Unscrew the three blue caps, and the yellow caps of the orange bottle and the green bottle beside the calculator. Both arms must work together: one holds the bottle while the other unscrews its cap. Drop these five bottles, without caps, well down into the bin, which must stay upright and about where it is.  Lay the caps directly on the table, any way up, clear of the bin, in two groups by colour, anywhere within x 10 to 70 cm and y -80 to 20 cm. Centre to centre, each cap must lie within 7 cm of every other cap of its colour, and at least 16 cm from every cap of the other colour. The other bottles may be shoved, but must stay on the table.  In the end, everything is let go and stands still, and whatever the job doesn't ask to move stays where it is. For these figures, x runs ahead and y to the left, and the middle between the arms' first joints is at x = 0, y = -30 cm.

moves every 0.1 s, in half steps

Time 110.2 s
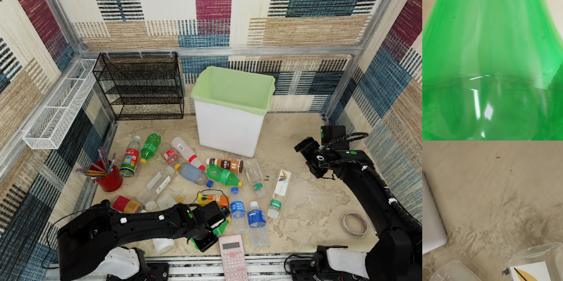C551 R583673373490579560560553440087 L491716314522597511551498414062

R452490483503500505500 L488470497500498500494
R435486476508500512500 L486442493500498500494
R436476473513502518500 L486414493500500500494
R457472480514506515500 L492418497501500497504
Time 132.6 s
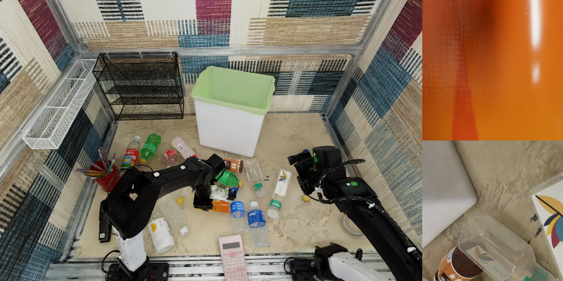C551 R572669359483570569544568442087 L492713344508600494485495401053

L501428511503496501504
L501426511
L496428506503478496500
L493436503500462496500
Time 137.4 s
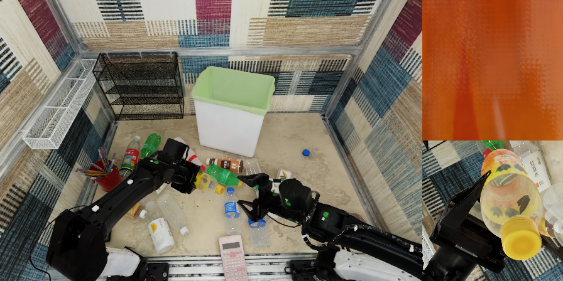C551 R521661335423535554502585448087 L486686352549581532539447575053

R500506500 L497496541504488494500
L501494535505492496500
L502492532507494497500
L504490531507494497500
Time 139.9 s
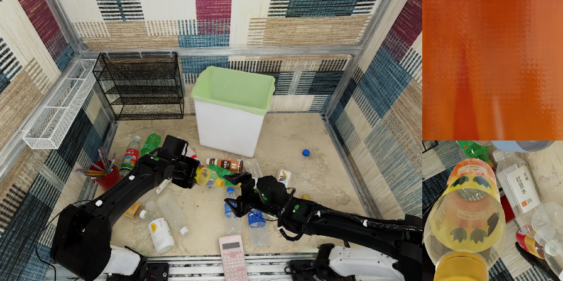C551 R510673343424538553505584446087 L486685357549579536534445576053

R475480523505500506500
R475474523506500508500
R474474524506500508500
R475480523505500506500
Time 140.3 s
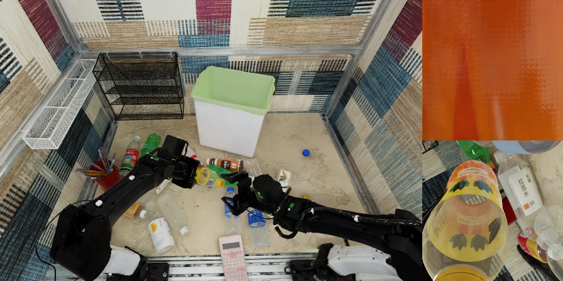C551 R508674344424538553504584446087 L486685357549579536534445576053

R480480518503500507500
R480478518503498507500
R478478519503498507500
R480478518505500506500
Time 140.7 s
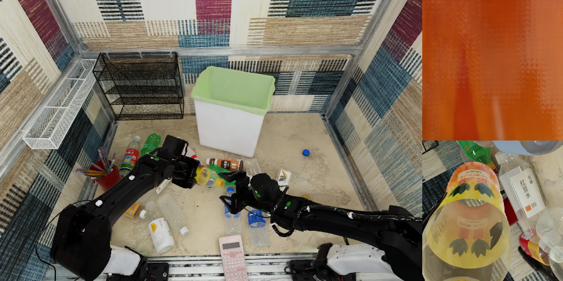C551 R506674346424537553504584446087 L486685357549579536534445576053

R483480515505500506500
R488478512504500505500
R489478510503498505460
R489480510503498505460
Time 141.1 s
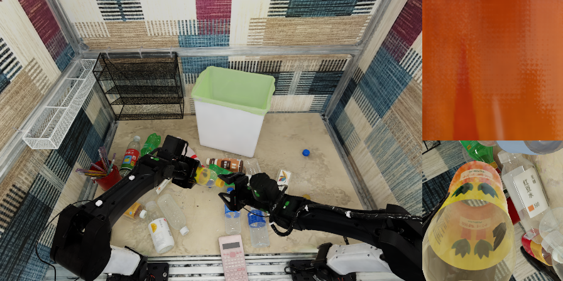C551 R506674346424536553503585447058 L486685357549579536534445576053

R489480510503498505460
R491484509502500504473
R494490505501500502483
R496498500500498500493
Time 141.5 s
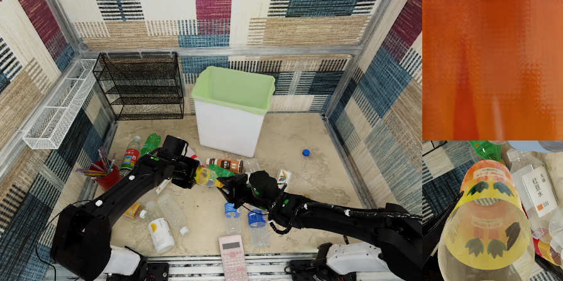C551 R505672348423535554502585448029 L486685357548580536534445576053

R497496499500500500493
R497496499500500500493
R497496499536482474490
R500498500573466449490
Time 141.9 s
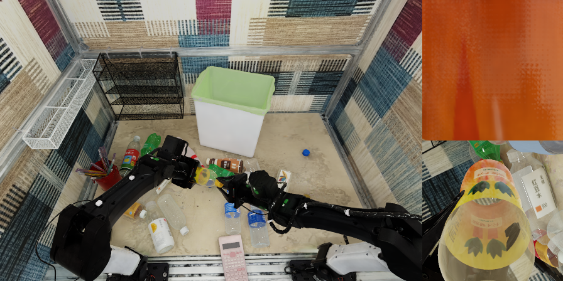C551 R505671348423535554508588453029 L486685357548580536534445576053

R500498500604452426490
R499498498621444414490
R499498498630442409490
R499498498632440406490
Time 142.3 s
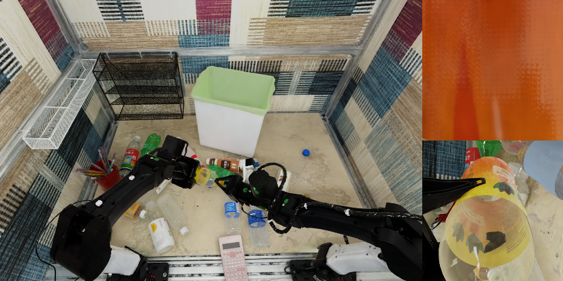C551 R503671346423536552548587510029 L486685357548580536534445576053

R499500498632440406490
R499500498634440405490
R499500498634440405490
R499498498634440405490
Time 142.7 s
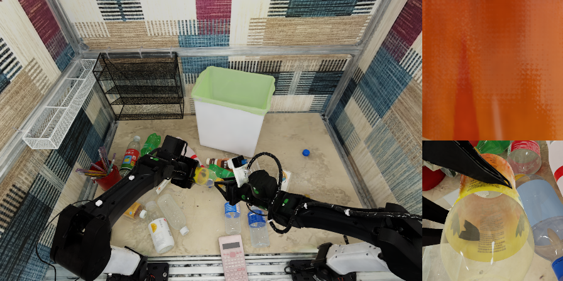C551 R502672344424538552564535568029 L485686357547580537533445577053

R500498500598456431490 L506496499
R500500500562472457490 L509496496
R500500500532486478490 L509496496500504496500
R499500498517492490490 L509496496
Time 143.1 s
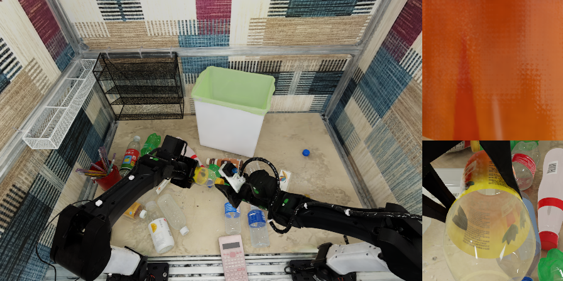C551 R502673343425539553556497583029 L485686357546580537534445576053

R499500498509496496490 L509496496
R500500500505498497490 L509496496
L509496496
L507496497
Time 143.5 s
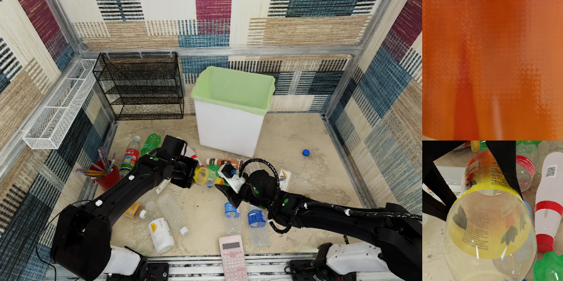C551 R502673343425539553555493583029 L485686358547580537534445576053

L507496497
L507496497
R515496490498500501504 L506498495
R530490484 L506498495
R554486474 L506498495
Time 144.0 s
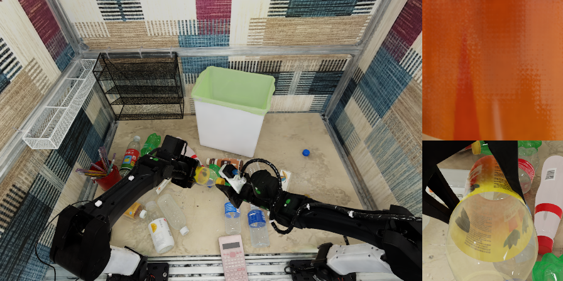C551 R503671341424538552554492584029 L487684357550578536534443575053

R572488470497502499500
R588496476490510494500 L486486507499494507500
R597506485485518487500 L477468511499492512500
R593524487478520482500 L480438523508494512500
